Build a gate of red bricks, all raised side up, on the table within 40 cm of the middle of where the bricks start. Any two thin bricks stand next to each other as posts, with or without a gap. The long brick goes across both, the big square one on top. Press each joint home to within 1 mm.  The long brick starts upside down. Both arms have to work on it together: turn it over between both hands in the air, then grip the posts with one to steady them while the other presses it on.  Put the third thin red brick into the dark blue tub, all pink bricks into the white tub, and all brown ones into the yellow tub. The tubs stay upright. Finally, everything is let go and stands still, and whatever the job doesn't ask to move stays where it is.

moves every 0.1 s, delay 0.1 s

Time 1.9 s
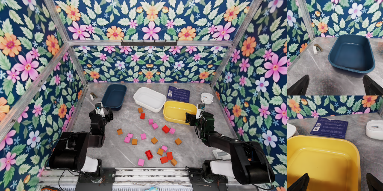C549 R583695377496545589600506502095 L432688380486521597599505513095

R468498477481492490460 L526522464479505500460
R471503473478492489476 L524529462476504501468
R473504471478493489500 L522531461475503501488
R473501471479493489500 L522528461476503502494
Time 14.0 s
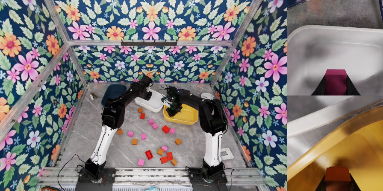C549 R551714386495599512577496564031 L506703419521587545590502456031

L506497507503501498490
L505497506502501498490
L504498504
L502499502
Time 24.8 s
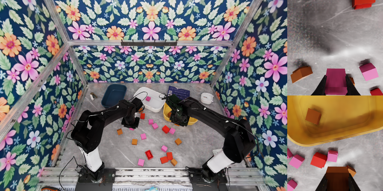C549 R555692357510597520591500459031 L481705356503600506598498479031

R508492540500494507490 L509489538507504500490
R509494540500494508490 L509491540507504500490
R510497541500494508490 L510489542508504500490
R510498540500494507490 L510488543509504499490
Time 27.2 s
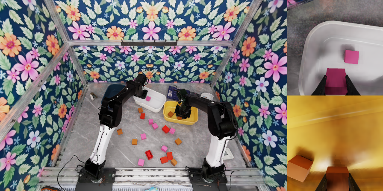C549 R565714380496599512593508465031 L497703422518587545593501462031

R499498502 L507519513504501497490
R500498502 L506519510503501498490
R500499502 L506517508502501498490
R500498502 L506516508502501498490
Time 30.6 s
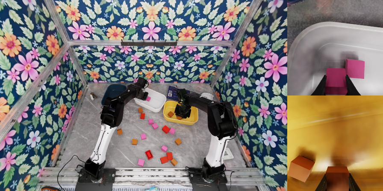C549 R565714381496599513593508465038 L499711426521585548592500461038

R500480499 L500480500
R500467497501498500508 L501466500
R500458494501497499507 L501458498501501500500
R498455482500491499500 L502456489500506501500
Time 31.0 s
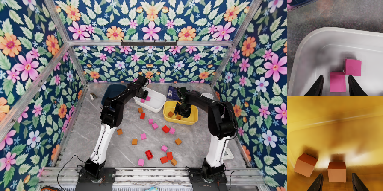C549 R565710382496599512593507465050 L499707426521585548592500461045

R496453472500486499500 L503457479500511502500
R494459462499480498500 L505462467499517502500
R492466455498476498500 L508461461500522502500
R489475451498473497500 L509467456500525502500
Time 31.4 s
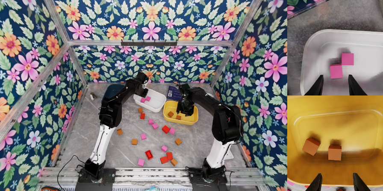C549 R565698376496599511597506476052 L499698422523587545588501453045

R490484446496471497500 L511476454499527502500
R491491445496471497500 L514485451499529502500
R491495446496470497500 L516489450499529502500
R491500448496470497500 L515490449499530502500
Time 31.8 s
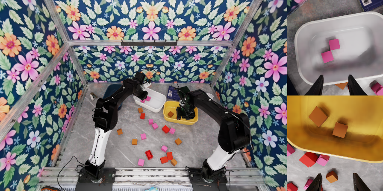C549 R562693363497600508600503502052 L500693410530588536574502433045

R490504449497470497500 L515489451500529501500
R492509450497471497500 L514490451500529501500
R493513451497472498500 L513493451499529501500
R494516457498474498500 L513497452499529501500
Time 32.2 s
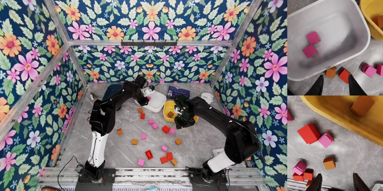C549 R559694350498600503596501527052 L502693398535590527557503418045

R494518461499475498500 L512502452499529501500
R494521472500481499500 L511508452498529501500
R495522483501487501500 L511510455498529501500
R497515493503493502500 L509505467499522499500
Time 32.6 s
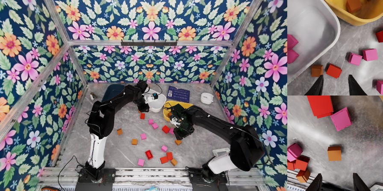C549 R557701336501600497586500551052 L505696384538592514530502404045

R497511497503496502500 L508506472500518499500
R497508498503497502500 L507507475500515498500
R497509497502497501500 L508507477500514498500
R499507496502497501500 L508501483501511497500
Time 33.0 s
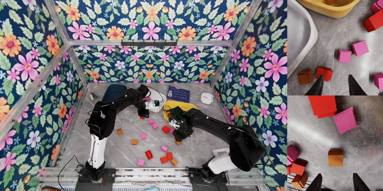C549 R557705336500600499585500553052 L506702377537593505513500401045

R499505496501497501500 L509499489501508496500
R500504495 L508501491501505497500
R500503495 L508503491500504497500
R500503494 L508505491500503497500
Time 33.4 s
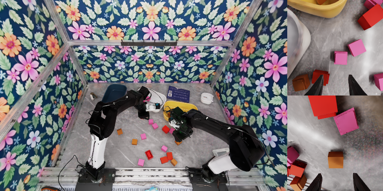C549 R557706336500600500585500553052 L507704375538593504507501400045

R500503494 L507504492500503497500
R500501495 L506505492499502498500
R499499497 L507506492499502498500
R499498499 L507507492499502498500
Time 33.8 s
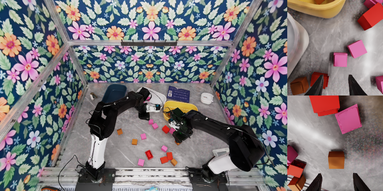C549 R557707335500600499584500554052 L508705375538592504506502400045

R499498499 L506507492498502498500
L504506492498502498500
L504505492498502499500
L504505491497502499500
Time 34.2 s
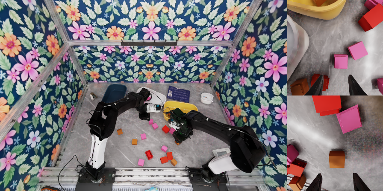C549 R557706335500600500584500555052 L508706375539592505505503400045

L503505491497502499500
L503505491497502499500
L503505492497501499500
L503503494
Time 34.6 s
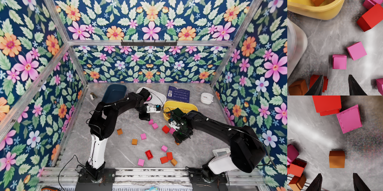C549 R557706335500600500584500555052 L509707374539592504505502400045

L502501497
hold
hold
hold
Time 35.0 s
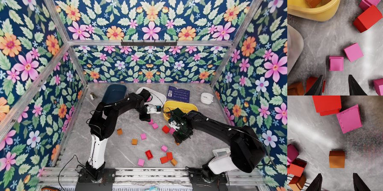C549 R557706335500600500584500555052 L509707373540592502504501400045

hold
R500505500500500500516 L500505501
R500509500500500500516 L501509501
R500509501500500500509 L501509501
R499505502 L501507500
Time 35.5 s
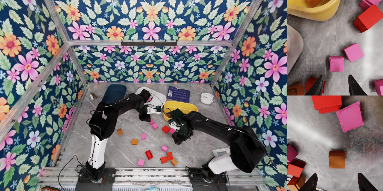C549 R557708334500600500584500555067 L509708373540591502504501400045

R498502503 L501505500
R499502502 L501503500
R499502501 L501503500
R499502501 L501503500
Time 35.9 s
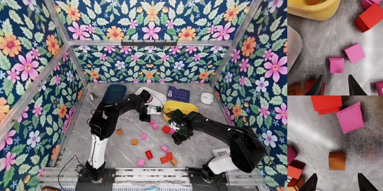C549 R557708335499600501584500555068 L510709373540591502504501400045

R500513501 L503513500
R500524501 L505523500
R500530500 L505527500
R499528501 L505526501
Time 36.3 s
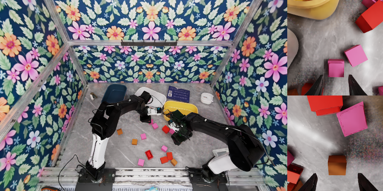C549 R557711335499600501583500555068 L510711373540591502504500400045

R497516504 L504513504
R496507505 L503503506
R497503504 L502498506
R499502502 L501498504
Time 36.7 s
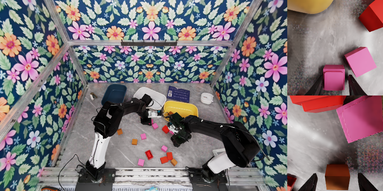C549 R557717335500600500583500555068 L512718372540592501504499400045

R500502500 L500498503
R501502499 L500498502
R501502499499500499485 L499499502
R501502499499501499485 L499499502
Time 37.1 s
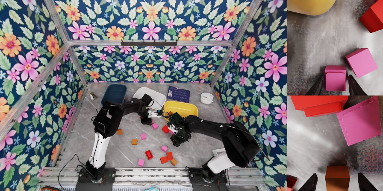C549 R557717335499600501583500555065 L512718373540591501504500400045

R500501499500501499491 L500499502
L499499502
L499499501
hold
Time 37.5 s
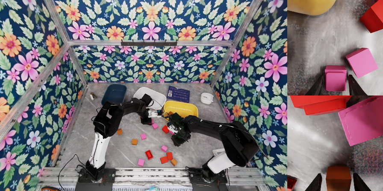C549 R556718335500600500583500555053 L512718373540592502504500400045

R501500501500500500460 L500498501500500500460
R501500501500500500460 L500498501500500500460
R501500501500500500467 L500498501500500500471
R501500501500500500471 L500499501500500500471
